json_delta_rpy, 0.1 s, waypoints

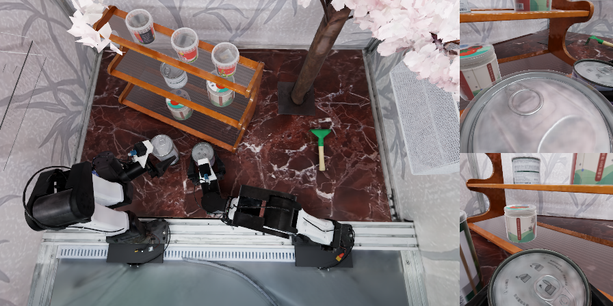R 249 91 74, 97 24 0, 24 -97 1, 74. L 267 221 76, 61 -77 -18, -78 -63 1, 73. Camera 20 -3 855, 29 1 -96, 1 -100 0

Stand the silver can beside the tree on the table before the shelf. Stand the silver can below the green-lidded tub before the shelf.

{"right": {"position": {"x": 0.8, "y": 2.7, "z": -3.8}, "rotation": {"roll": -0.5, "pitch": 0.2, "yaw": 0.1}, "grip": 0.36}, "left": {"position": {"x": 0.1, "y": -0.5, "z": -0.9}, "rotation": {"roll": 0.0, "pitch": 0.3, "yaw": 0.0}, "grip": 0.34}}
